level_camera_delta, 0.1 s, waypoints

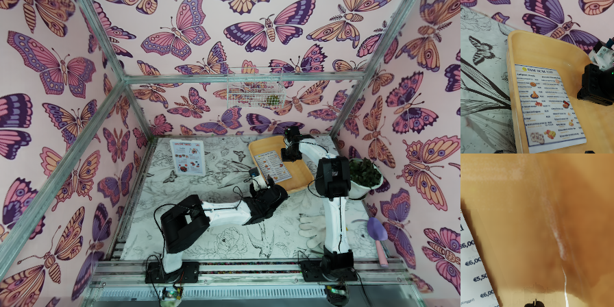R 311 849 657, 3 95 33, 100 -4 1, 0. L 135 711 443, 12 32 94, 89 -46 5, 53. Camera 880, -1 77 64, 100 1 0

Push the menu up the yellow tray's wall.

R498513499498497501500 L511517514496490501501
